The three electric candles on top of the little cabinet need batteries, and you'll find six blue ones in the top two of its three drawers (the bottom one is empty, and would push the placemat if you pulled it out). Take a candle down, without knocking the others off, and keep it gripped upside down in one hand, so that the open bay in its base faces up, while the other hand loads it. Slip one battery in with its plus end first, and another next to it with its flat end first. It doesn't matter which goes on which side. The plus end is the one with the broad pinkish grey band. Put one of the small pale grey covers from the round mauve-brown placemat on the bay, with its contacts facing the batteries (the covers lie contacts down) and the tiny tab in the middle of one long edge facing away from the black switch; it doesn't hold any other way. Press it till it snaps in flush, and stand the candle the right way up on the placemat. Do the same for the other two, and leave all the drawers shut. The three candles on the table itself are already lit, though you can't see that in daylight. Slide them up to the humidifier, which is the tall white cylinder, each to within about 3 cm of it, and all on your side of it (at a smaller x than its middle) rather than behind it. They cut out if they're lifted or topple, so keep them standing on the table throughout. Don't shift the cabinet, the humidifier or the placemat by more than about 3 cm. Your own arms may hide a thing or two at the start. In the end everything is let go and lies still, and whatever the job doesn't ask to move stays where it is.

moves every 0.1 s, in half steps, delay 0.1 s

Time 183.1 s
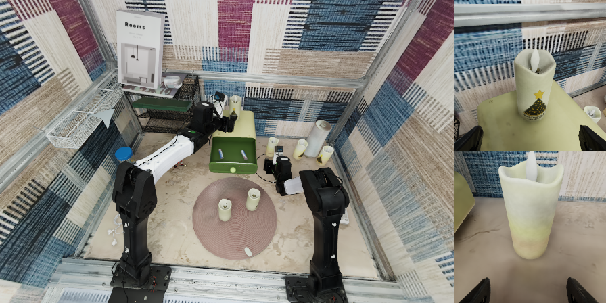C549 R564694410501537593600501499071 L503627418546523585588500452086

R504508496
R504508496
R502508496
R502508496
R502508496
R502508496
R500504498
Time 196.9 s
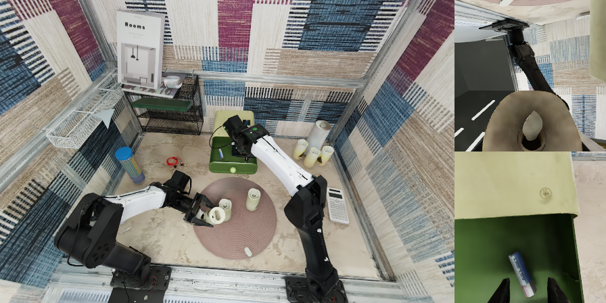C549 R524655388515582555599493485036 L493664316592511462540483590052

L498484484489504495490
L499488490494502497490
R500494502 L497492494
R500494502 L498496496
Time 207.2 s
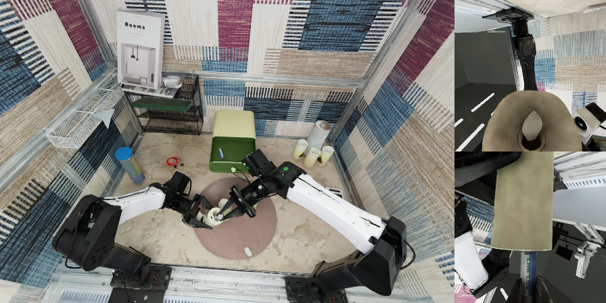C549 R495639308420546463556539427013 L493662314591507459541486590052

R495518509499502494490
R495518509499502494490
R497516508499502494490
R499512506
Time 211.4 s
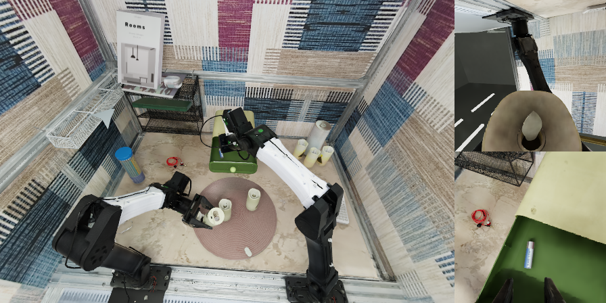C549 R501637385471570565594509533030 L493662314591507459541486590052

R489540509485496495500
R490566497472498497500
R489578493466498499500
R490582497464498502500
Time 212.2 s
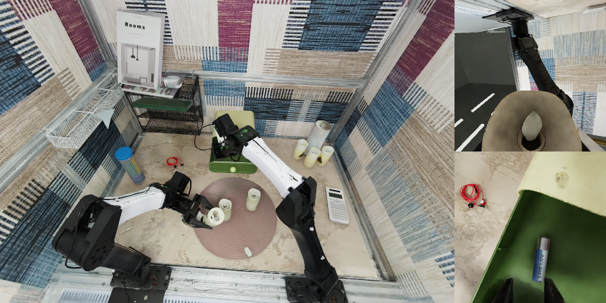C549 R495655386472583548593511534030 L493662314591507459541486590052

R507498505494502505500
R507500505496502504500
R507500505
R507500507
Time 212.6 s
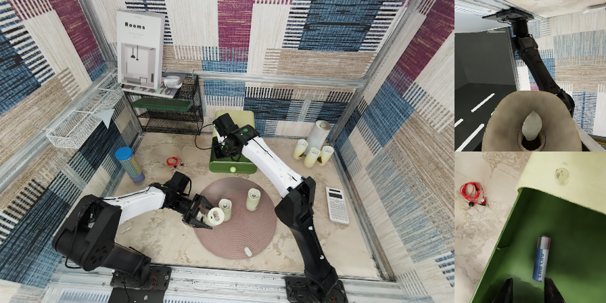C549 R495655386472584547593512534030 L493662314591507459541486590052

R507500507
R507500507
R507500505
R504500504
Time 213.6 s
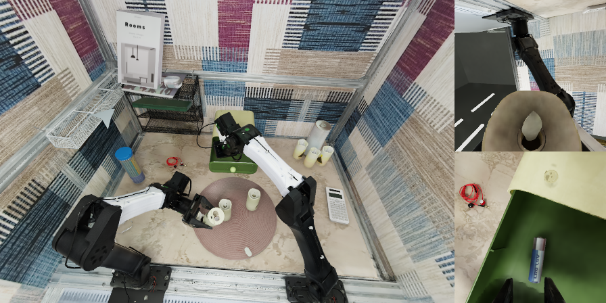C549 R496655387471583548594514532030 L493662314591507459541486590052

R501532530517512492500
R500534520513508493500
R496524517512506495500
R493504513512504499500
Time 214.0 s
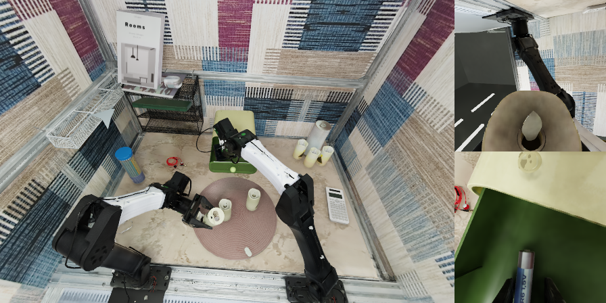C549 R497663391477583552595509528030 L493662314591507459541486590052

R494508505506502497500
R496508500
R498508496
R498506496
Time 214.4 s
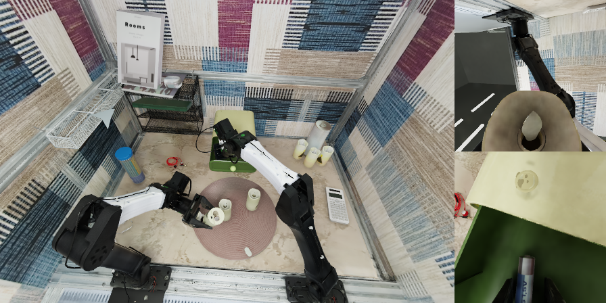C549 R497663393477581554596508528030 L493662314591507459541486590052

R498504496
R498504496
R498504496
R498504496
R498504496
R498504496
R498504496
R498504496
R500504496
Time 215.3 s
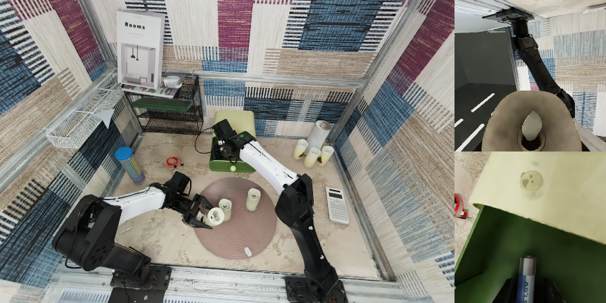C549 R497663393479580556596507527030 L493662314591507459541486590052

R501504494
R501504494
R501504492
R501504492
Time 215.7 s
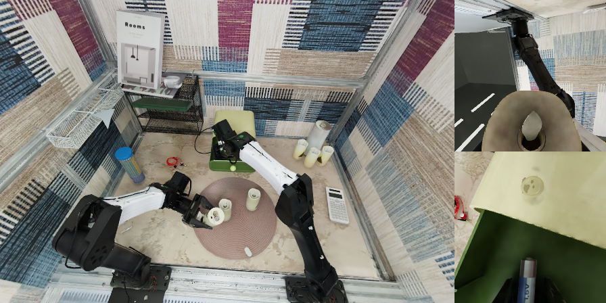C549 R496663393479580556596507527030 L493662314591507459541486590052

R501504492
R501504492498498500470
R501504494498498500470
R499502494498498500488
R500502498498498500487
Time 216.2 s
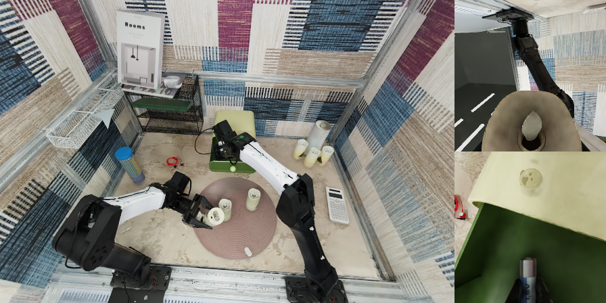C549 R497663393479580556596506527014 L493662314591507459541486590052

R504504496496500498487
R505506491494500497490
R507492487496500496490
R510478483
R515446488506500497490
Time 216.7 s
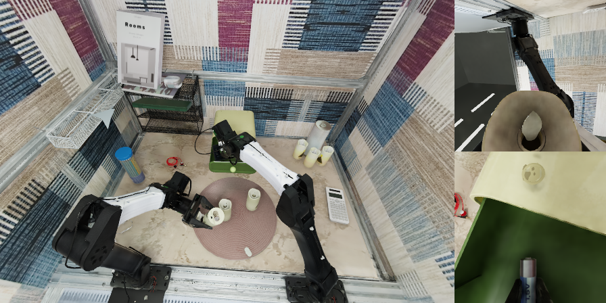C549 R497663392479580556596506527014 L493662314591507459541486590052

R518412494514498499490
R532376503526500499490
R543340512538502502490
R546324519545504508490
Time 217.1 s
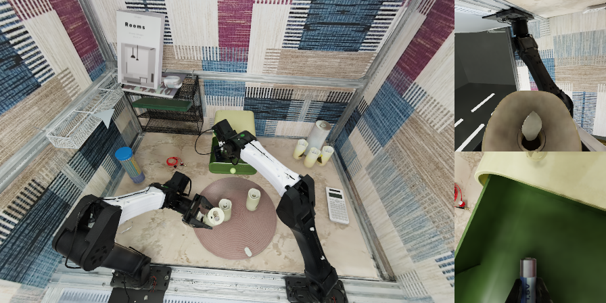C549 R498660389481583553596504529014 L493662314591507459541486590052

R549322523545506512490
R539356508532508519490
R532392497519508524490
R526416463498510536490
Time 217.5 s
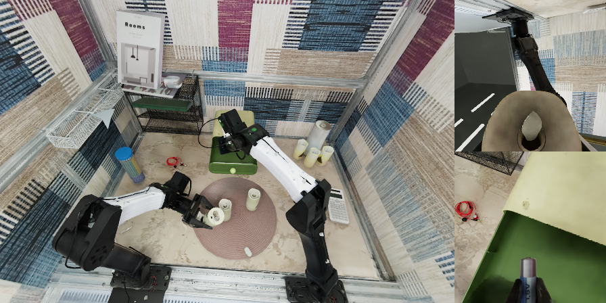C549 R502643387477575561595504531014 L493662314591507459541486590052

R521430430481510546490
R519426394466512558490
R517420370456514565490
R514420360448518565490
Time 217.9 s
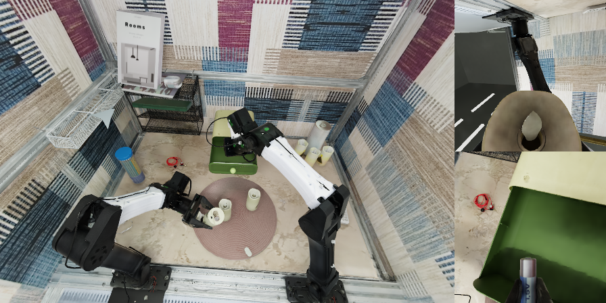C549 R505639374466580550594525524014 L493662314591507459541486590052

R508424357442518564490
R500438361436520561490
R497452366431518555490
R491460374427518550490
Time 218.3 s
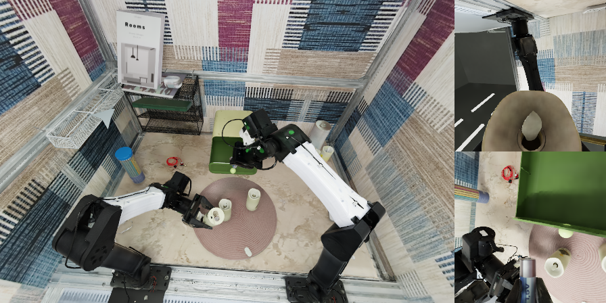C549 R507631351448580528584554503014 L493662314591507459541486590052

R488460381424518546490
R485460389424518542490
R485460395422518540490
R484462403421518534490
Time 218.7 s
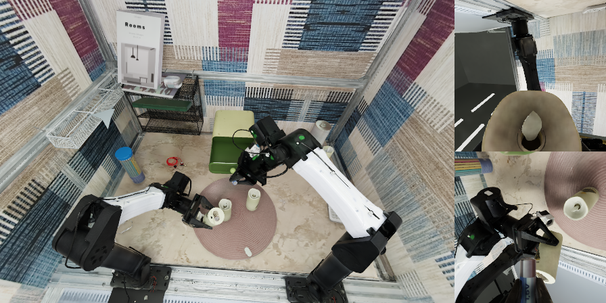C549 R506630332435576501572562471014 L493662314591507459541486590052

R483464411421516532490
R482468425426516527490
R481472436430514523490
R479476454444512520490
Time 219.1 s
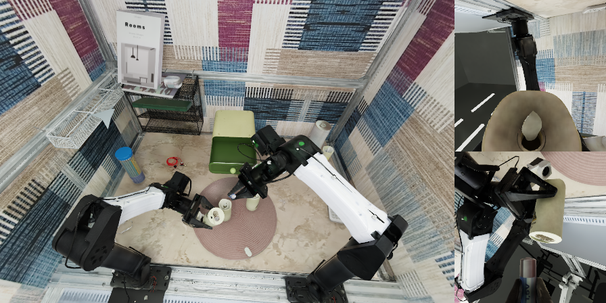C549 R504630319427565478562550440014 L493662314591507459541486590052

R477478470458510518490
R474486477475504515490
R472490481489502515490
R477486486501500514490
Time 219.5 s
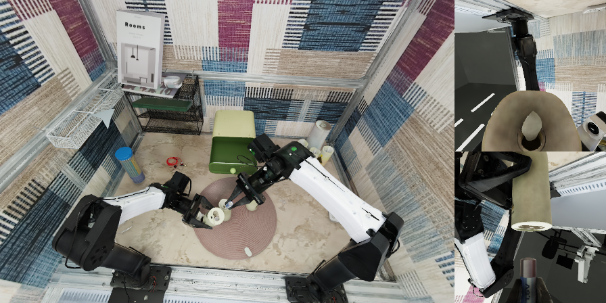C549 R502633313425556466558532425014 L493662314591507459541486590052

R481482494505500514490
R486472503510500515490
R490470505512500515490
R492470505511500513490
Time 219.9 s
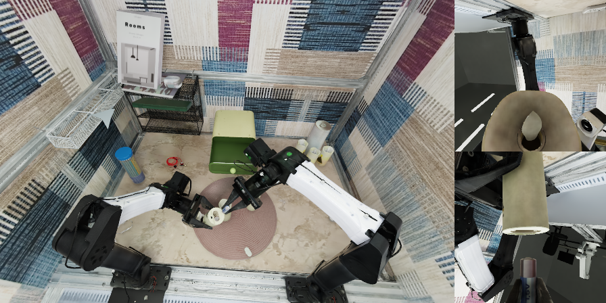C549 R500635311425555464558530424014 L493662314591507459541486590052

R494470505511500513490
R494470503511500513490
R494470503511498513490
R496474502509498511490
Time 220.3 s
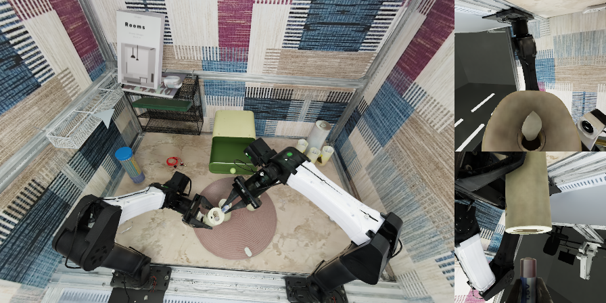C549 R499634312423554465557532424014 L493662314591507459541486590052

R496482502507498507490
R496490504504500504490
R498492504
R498492502
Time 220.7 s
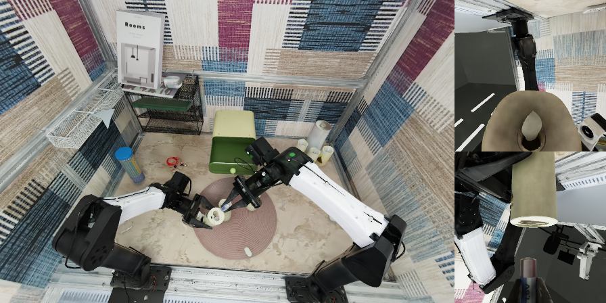C549 R499632312422552465556535425014 L493662314591507459541486590052

R500494502
R500496502
hold
hold
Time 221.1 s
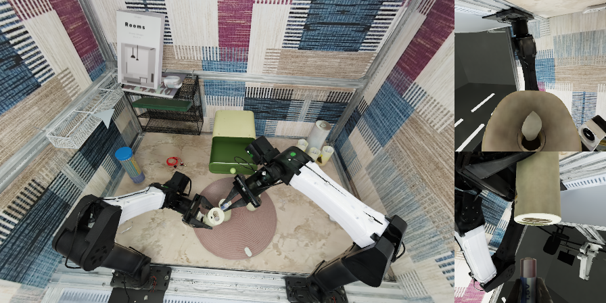C549 R499631312422552466556536426014 L493662314591507459541486590052

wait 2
R490508503502500502490
R479514506504502502490
R474526503
R476538498500500498490
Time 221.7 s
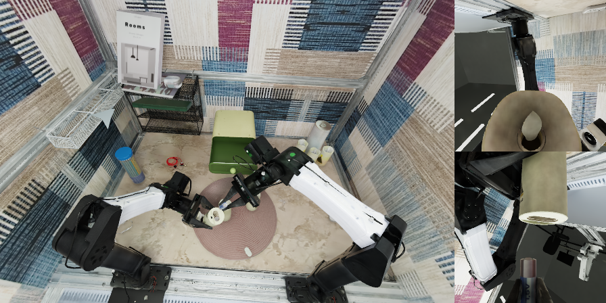C549 R497630312421551466556539427014 L493662314591507459541486590052

R484548504
R489548511497504494490
R491548515497504494490
R493546515497504494490
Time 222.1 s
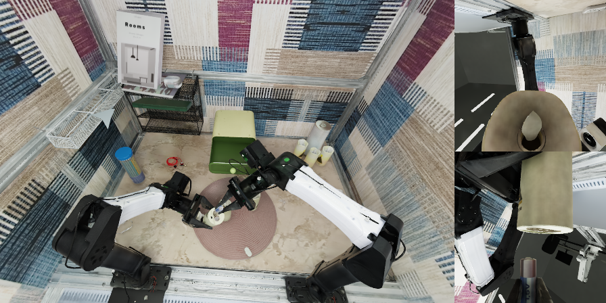C549 R495634311421550466556540428014 L493662314591507459541486590052

R493544513497504494490
R493546513497504492490
R495548511495504492490
R495548511495504490490
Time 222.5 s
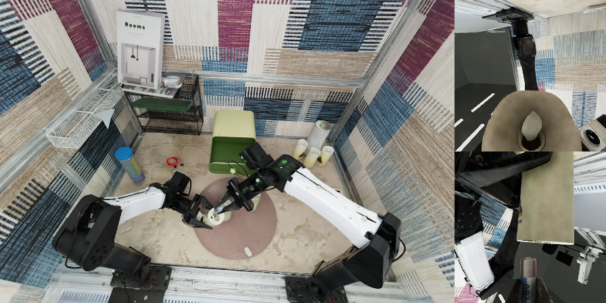C549 R494636312420550466556541428014 L493662314591507459541486590052

R497544508493504491490
R497538508495502490490
R497536508495502490490
R499538508495502490490
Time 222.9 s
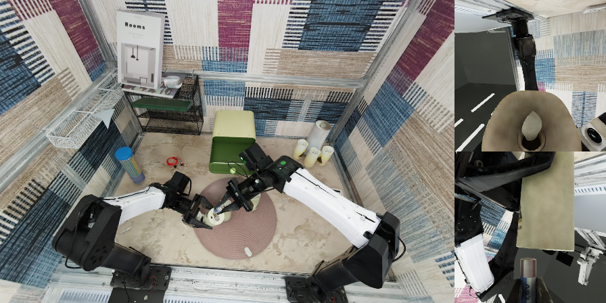C549 R493637312420550466556541428014 L493662314591507459541486590052

R499536508495502490490
R499536506495502490490
R499534506495502490490
R500524504497502494490
R500514504
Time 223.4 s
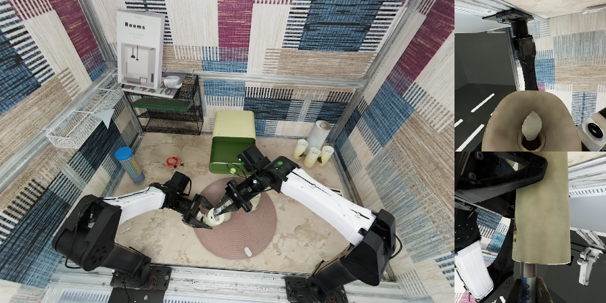C549 R493640313421551465556538427014 L493662314591507459541486590052

R500514504
R498506504
hold
R500496504
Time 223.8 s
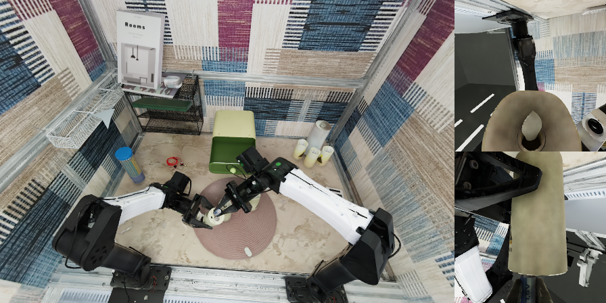C549 R493642313422552465557536426014 L493662314591508460541486590052

R500498504
R500498502
R500496504
R500498502
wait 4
R498502504
R496508504
R496506504
R498506504
R498504502500500500517
R498504502500500500517
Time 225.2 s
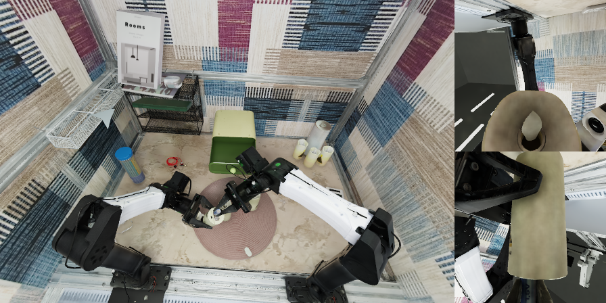C549 R493643313422552466557537426015 L493662314591507460541486590052

R502506496498498498515
R505506489492496497500 L500504500
R513498487492496497500 L500504500
R519490486492496497500 L500504500
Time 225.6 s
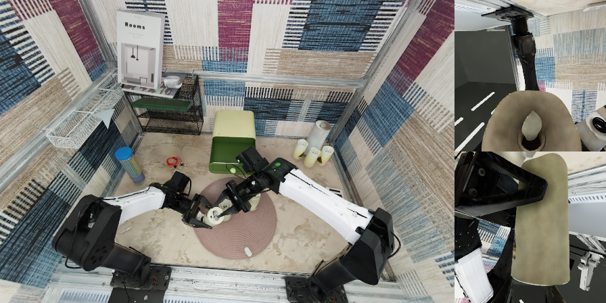C549 R493643314422553467556538427030 L492662314591506459541486590052

R523480490494496499500 L498504484498502502490
R523466494 L495504468498504502490
R521468494498496500500 L489504435498510502490
R519478490500496498500 L487502411500516502490
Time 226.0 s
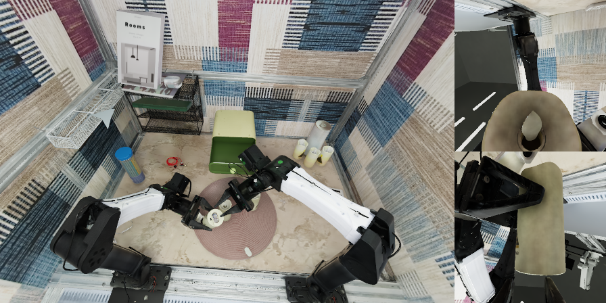C549 R495642315422554468556537426030 L492662311590506458543486589052

R526496481507492489508 L487502415498516502490
R534506478516488482508 L489504431498514502490
R546504475534478475505 L492508459498508502490
R554500473549468469500 L493508475496504504490
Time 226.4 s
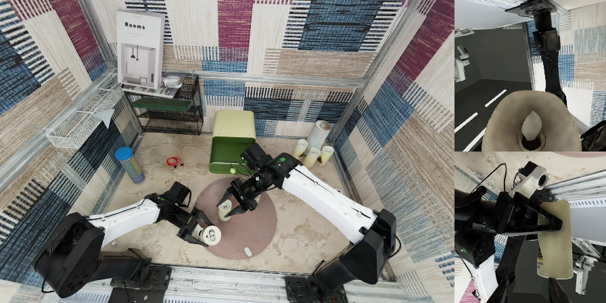C549 R498643315426560469560538429037 L491661298586506450550484585052

R563508464559456466500 L497506486
R570522455562448462500 L497504492
R578544452562440460500 L500506496
R578560454560436458500 L500506498
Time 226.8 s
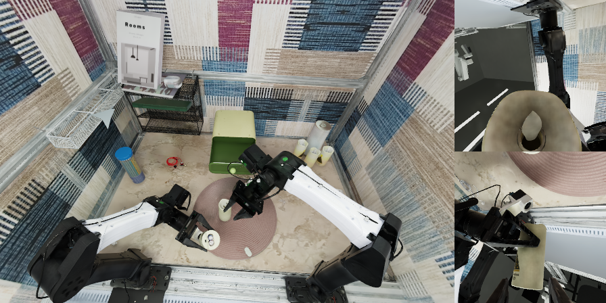C549 R505646312442578477577544454038 L490661296586506449551484584052

R574586456556432456500 L500506498
R567602463552428457500 L500508498
R557616470548426459500 L500506498
R544620479547426463500 L500504500
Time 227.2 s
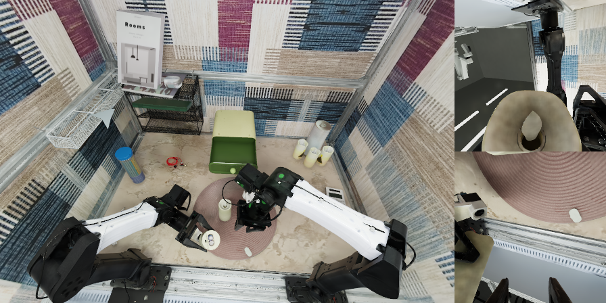C549 R513658306464592483593535488038 L490661296586506449552486585052

R534622482539430468500
R527618485533434471500
R519602490526444475500
R515592492518452478500
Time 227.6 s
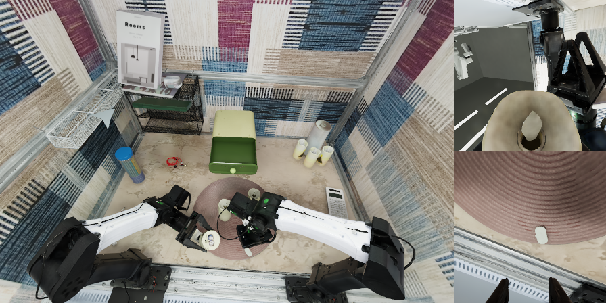C549 R521681300489599493594512530038 L490662296586506449552487585052

R512566495512466483500
R512548495507474487500
R507526493505482491500
R509518491501486492500
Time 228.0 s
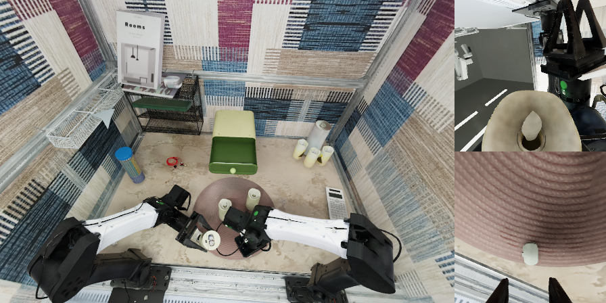C549 R522692300498600498589503546038 L490662296586506449551487585052

R511510489499490492500
R513506489497492492500
R513504489497494492500
R515504486495494492500
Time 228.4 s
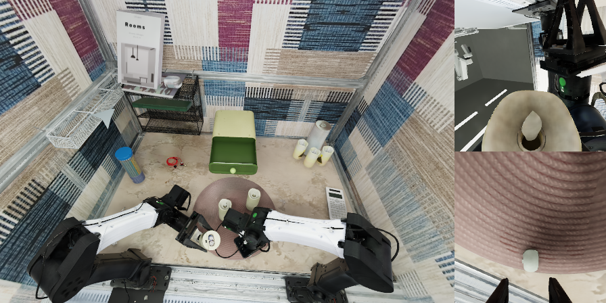C549 R522693300498600500588502548038 L490662296586506449551487585052

R515504486495494492500
R515504484495494492500
R515504486495496492500
R513502489495498492500
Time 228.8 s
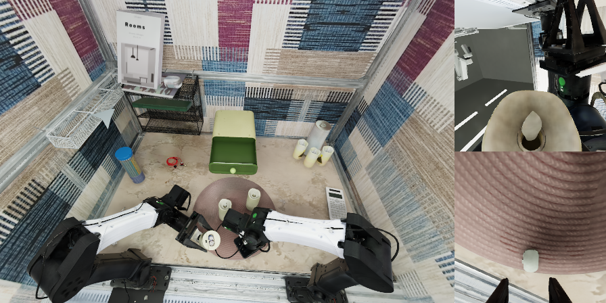C549 R522694300498600500587501550038 L490662296586506449551487585052

R509502493497500494500
R506500495
hold
hold
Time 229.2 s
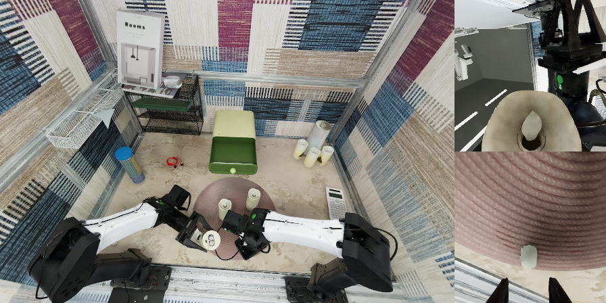C549 R523694299501600499586500550038 L490662296586506449551487585052

hold
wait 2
R491510507502500504500
R483522514503498508500
R485534512502498504500
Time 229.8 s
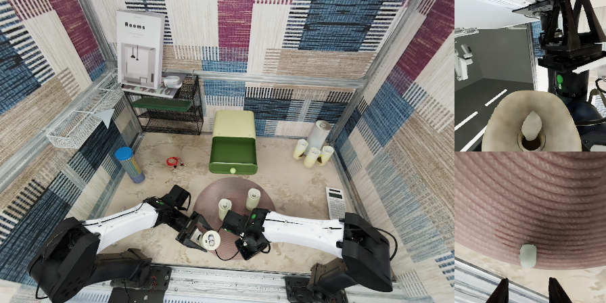C549 R523695299502600498586499550038 L490662296586506449551487585052

R493542511
R497536508500500502500
R499526506
R495512509
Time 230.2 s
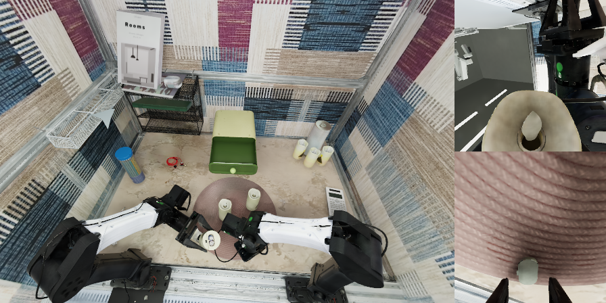C549 R523700299503600497586499551038 L490662296586506449551487585052

R495506509
R495504509
R497504506
R498504504
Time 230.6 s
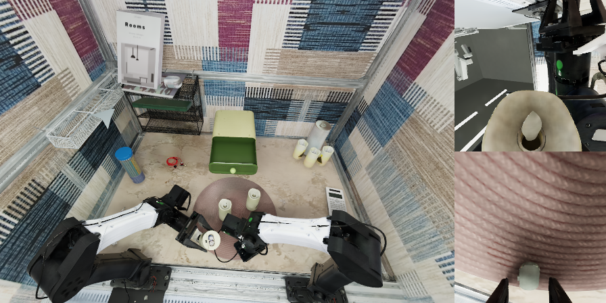C549 R523701299502600498586499551038 L490662296586506449551487585052

R498504504
hold
hold
hold
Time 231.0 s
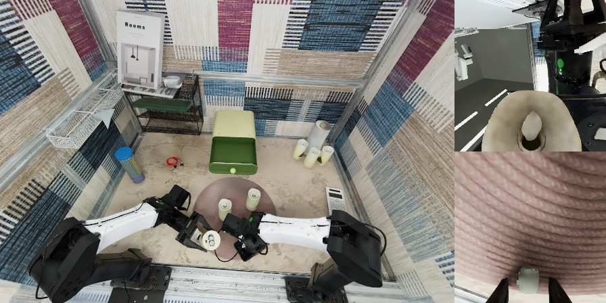C549 R523701299501600499586500551038 L490662296586506449551487585052

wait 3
R500504500
R500510500
R500510500498500498462
R500506500498500498462
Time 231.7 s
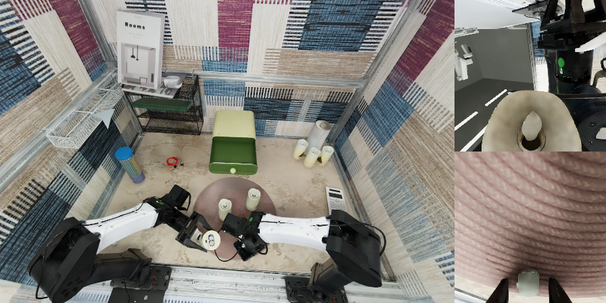C549 R522702300501600499586500551038 L490662296586506449551487585052

R498502500500500500484
R498500500500500500485
R504500498498500496485
R509498493497500494490
R519484490495498490490
R525470485493496487490
R527430485495486488490
